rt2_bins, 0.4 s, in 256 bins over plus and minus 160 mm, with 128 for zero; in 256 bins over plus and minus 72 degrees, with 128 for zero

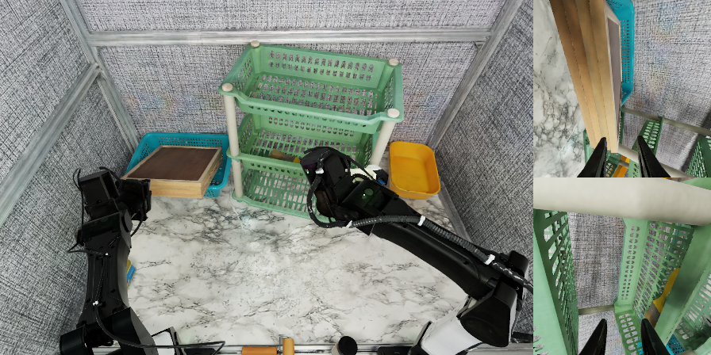R 385 -95 344, 92 -22 -33, -34 -2 -94, 30. L 377 394 251, 87 -7 -49, 49 -4 87, 26. Camera -127 70 893, 64 0 -77, -1 -100 -1

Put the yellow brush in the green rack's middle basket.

0 103 112 118 133 138 141 172 128 128 128 128 128 128 182
